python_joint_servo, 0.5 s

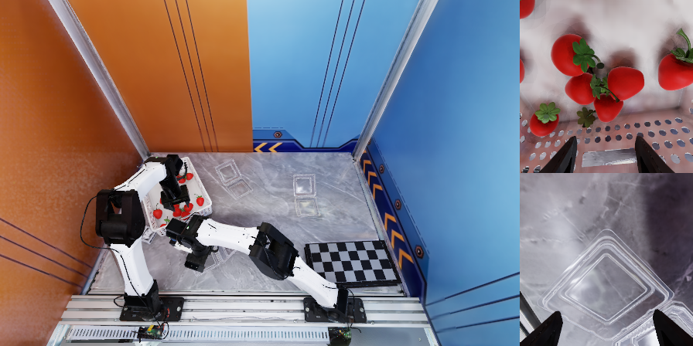R joints 71 137 118 -66 -1 -4, 168 156 48, 3 10 -99, 96 -27 0, 85. L joints -3 116 92 -72 2 -25, 363 278 87, -8 -3 -100, 36 -93 0, 55. Camera -132 -66 892, 65 1 -76, 1 -100 -1
right.servo_j([1.232, 2.393, 2.068, -1.148, -0.018, -0.072])
right.gripper.move(0.085)
left.servo_j([-0.051, 2.017, 1.614, -1.251, 0.039, -0.440])
left.gripper.move(0.055)

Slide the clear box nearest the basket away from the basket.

right.servo_j([1.232, 2.411, 1.989, -1.022, -0.018, -0.072])
right.gripper.move(0.084)
left.gripper.move(0.054)
